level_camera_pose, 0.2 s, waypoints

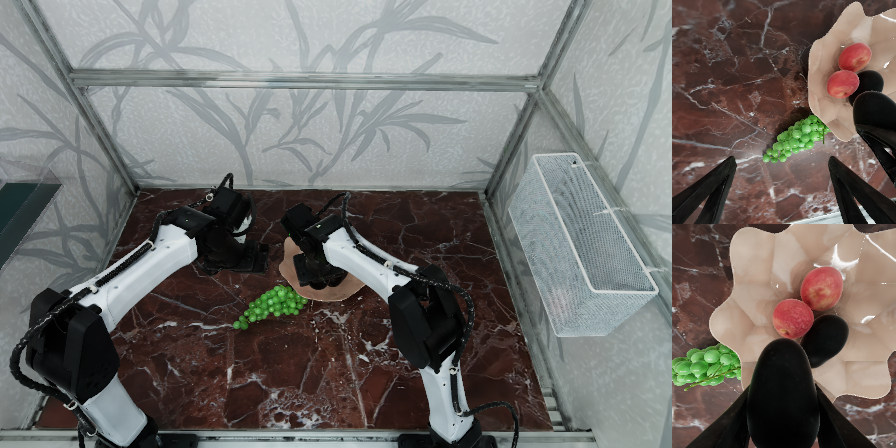R -34 796 480, -7 96 26, 95 -1 30, 55. L -198 743 472, 14 95 29, 99 -12 -10, 93. Camera 902, 1 78 63, 100 -1 0
R491699370493596526595499530055 L450686368514595529599488490093

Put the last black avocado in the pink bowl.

R491698371492596526595500530049 L450686368514595529599488490094
